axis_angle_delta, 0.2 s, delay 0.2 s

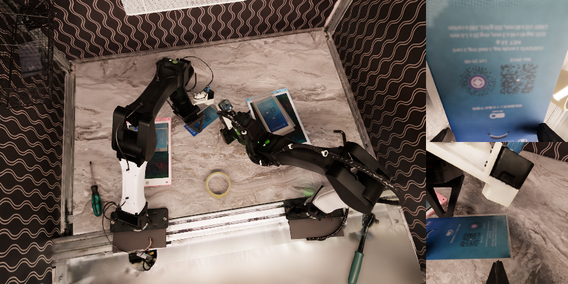R 320 -6 104, 69 49 -54, 57 -82 -1, 0. L 317 96 78, -42 -26 -87, -71 -51 49, 75. Camera -25 36 918, 31 -1 -95, -7 -100 -2

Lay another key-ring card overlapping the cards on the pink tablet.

right position: -1.8 -5.4 -1.2; rotation: -0.58 0.80 -0.13 13.1; gripper: 1.6
left position: -1.0 3.7 0.0; rotation: 0.21 -0.58 -0.78 8.1; gripper: 6.2
